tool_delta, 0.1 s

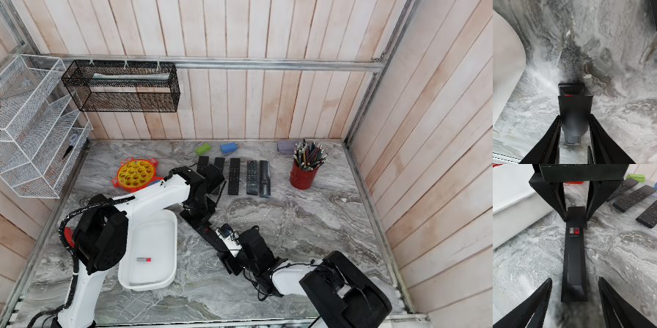R -33 843 353, -58 61 54, 67 -2 74, 66. L -121 833 436, 3 100 3, 66 -4 75, 40. Camera 879, 3 77 64, 100 -3 0

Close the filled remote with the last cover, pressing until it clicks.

R492500506500498501501 L499497516504500501494
